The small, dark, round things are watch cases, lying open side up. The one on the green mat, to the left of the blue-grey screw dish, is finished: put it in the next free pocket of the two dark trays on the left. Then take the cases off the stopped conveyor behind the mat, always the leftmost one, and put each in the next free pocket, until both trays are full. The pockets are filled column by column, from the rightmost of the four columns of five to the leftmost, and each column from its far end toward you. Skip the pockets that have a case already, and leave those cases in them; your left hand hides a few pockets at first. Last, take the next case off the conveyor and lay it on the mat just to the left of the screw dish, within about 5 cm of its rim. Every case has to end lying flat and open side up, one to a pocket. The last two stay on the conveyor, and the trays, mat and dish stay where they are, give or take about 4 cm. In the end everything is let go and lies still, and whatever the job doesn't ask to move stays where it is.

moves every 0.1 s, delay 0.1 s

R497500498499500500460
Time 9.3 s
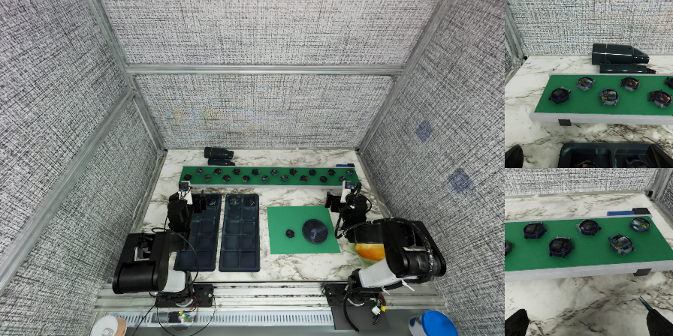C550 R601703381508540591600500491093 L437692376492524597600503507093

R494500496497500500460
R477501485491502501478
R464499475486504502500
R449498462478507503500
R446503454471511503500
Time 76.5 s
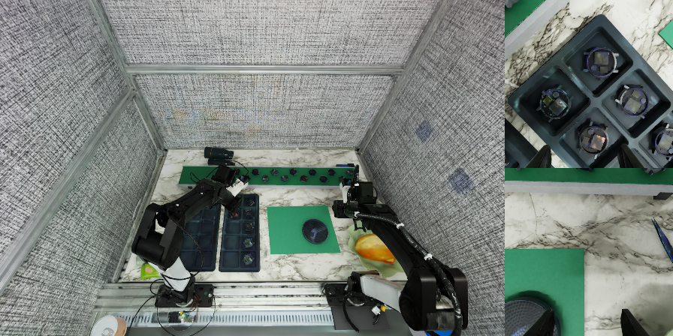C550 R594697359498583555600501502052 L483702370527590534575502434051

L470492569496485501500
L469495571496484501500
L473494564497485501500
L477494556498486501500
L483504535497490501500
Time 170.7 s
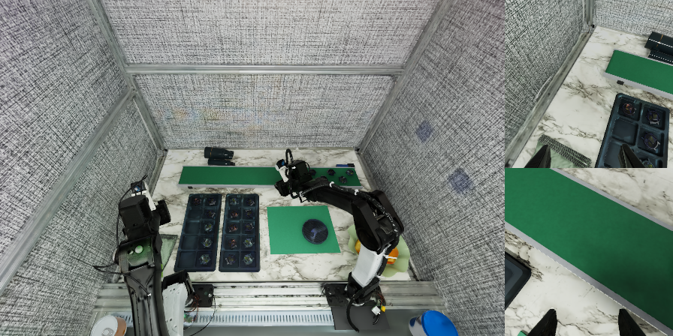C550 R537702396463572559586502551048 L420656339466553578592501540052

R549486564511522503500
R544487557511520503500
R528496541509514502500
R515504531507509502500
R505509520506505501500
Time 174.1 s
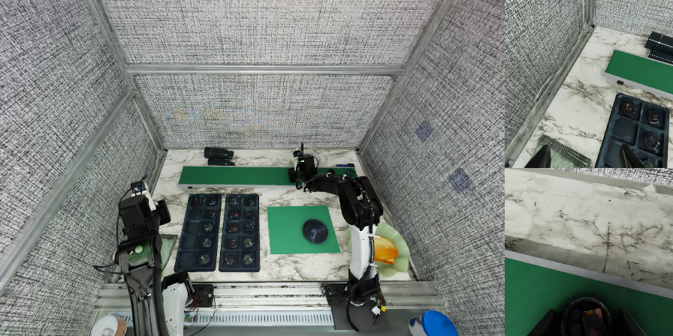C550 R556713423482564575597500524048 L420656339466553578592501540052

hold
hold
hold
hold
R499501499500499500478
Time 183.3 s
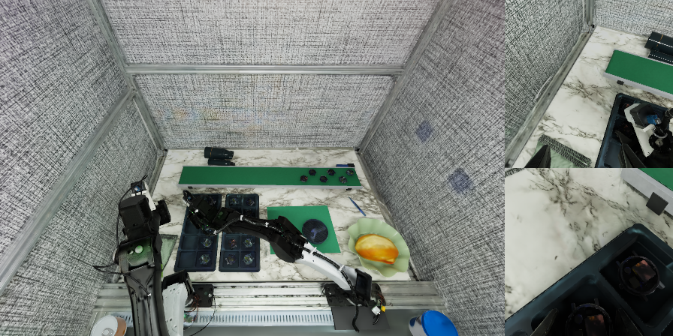C550 R435719366438562548561500579044 L420656339466553578592501540052

R512459495
R512448497500501500500
R522446504501505503509
R531448511502509504509
R553460521502516504505
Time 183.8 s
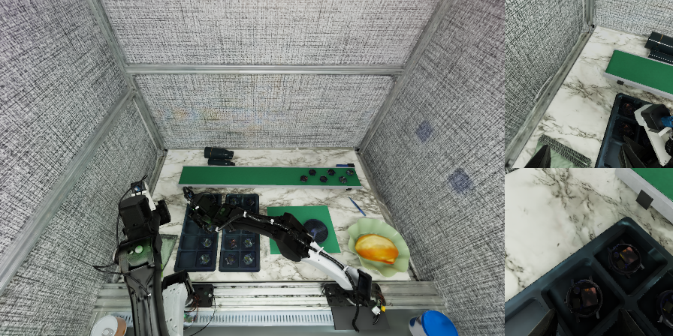C550 R444711361443569545561499579052 L420656339466553578592501540052

R563464534504522506500
R576468545505527507500
R578466552507530508500
R578464551507531509500
R576463548508530509500
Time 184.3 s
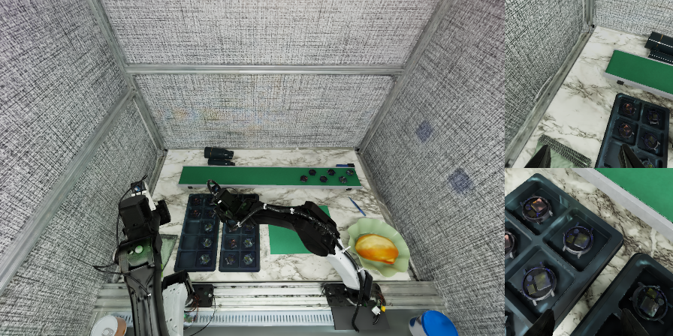C550 R475709371461572556580497560052 L420656339466553578592501540052

R577465545508530508500
R580468544507530507500
R582471544507530506500
R583473543507530505500
R584475542507530504500
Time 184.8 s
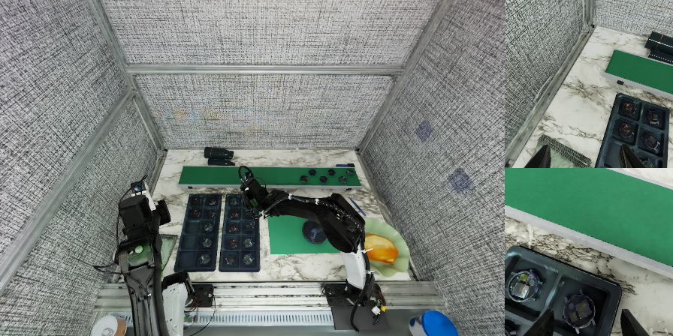C550 R505706383479571567594497533052 L420656339466553578592501540052

R585476540506529504500
R586477538506529503500
R588479537505529502500
R588480535505528501500
R589483533504528500500
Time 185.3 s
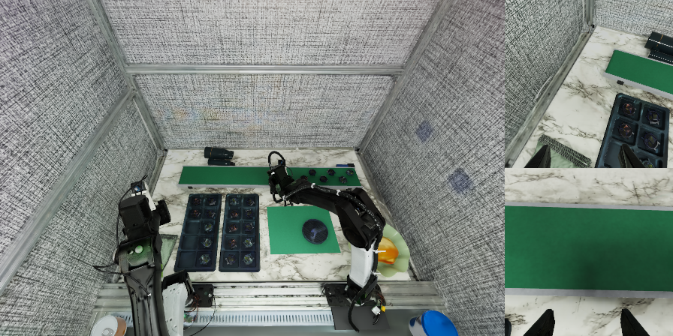C550 R538703397502570571600499498052 L420656339466553578592501540052

R581486528503526500500
R573487525503523500500
R549493521504517499500
R530498520505512499500
R514506517505507499500
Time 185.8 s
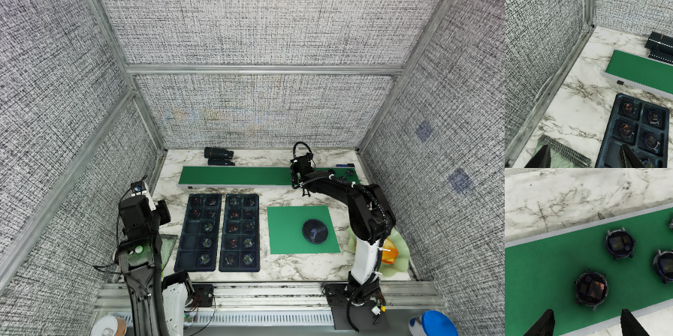C550 R567703405522571567595499470052 L420656339466553578592501540052

R506512517504505499500
R504509515505504500500
R504504514505504500500
R504498512506504500500
R505497511505504500500
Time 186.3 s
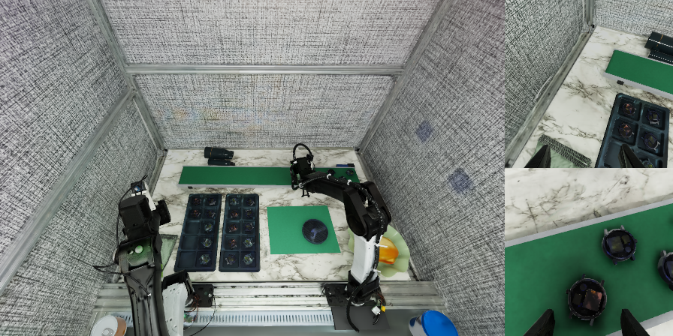C550 R567708407522571567595499470052 L420656339466553578592501540052

R505498509504504499500
R506499508503504499500
R506499508503504499500
R506499508503504499500
R505498508503503499500
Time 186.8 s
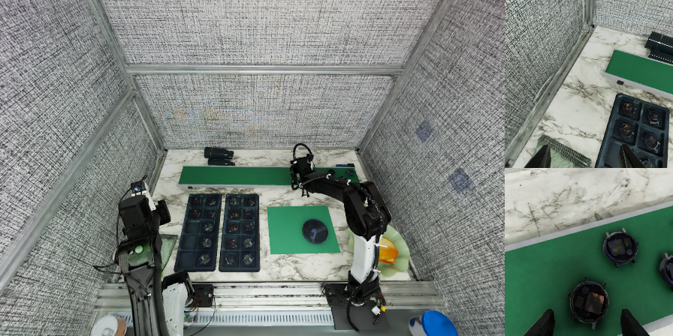C550 R567708408523571567595499469052 L420656339466553578592501540052

R504495507503503499500
R503492507503502500500
R501492505503501500500
R500496503
hold
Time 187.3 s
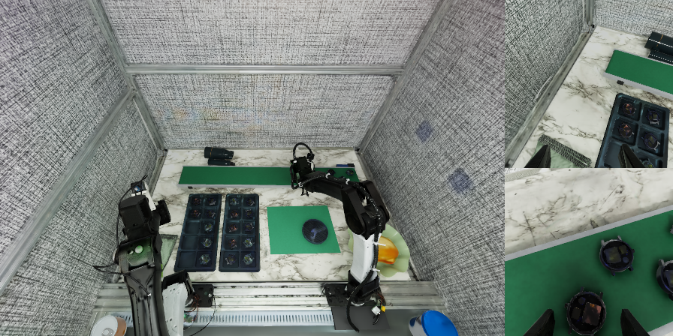C550 R568707410525568569594500466052 L420656339466553578592501540052

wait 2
R500505500
R500510501
R501516503
R501522503
R502521501
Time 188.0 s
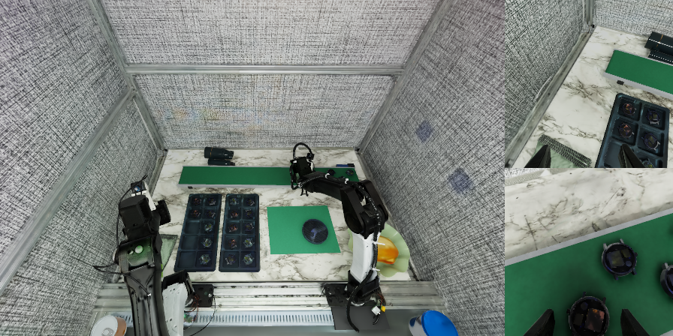C550 R568709411525567569594500466052 L420656339466553578592501540052

R501518500
R500512499
R501510497
R501510496
R501509495
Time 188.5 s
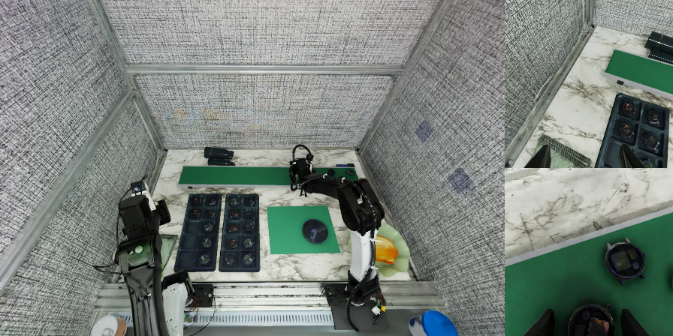C550 R568711413525567570594501465052 L420656339466553578592501540052

R501510495497499499500
R501510494497499499500
R501509495497499499500
R501508496
R500504498
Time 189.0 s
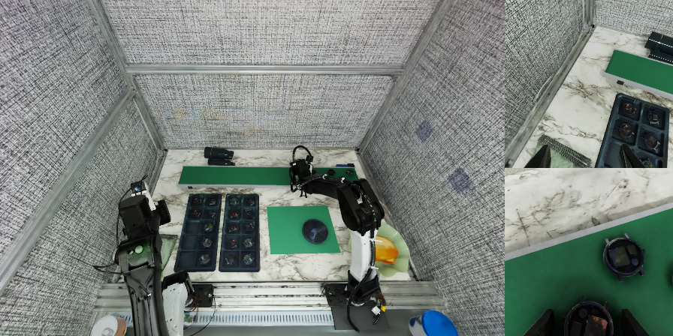C550 R568713412525568569594500466052 L420656339466553578592501540052

R500502499
hold
hold
R499501499499499501474
R499500499499499501474
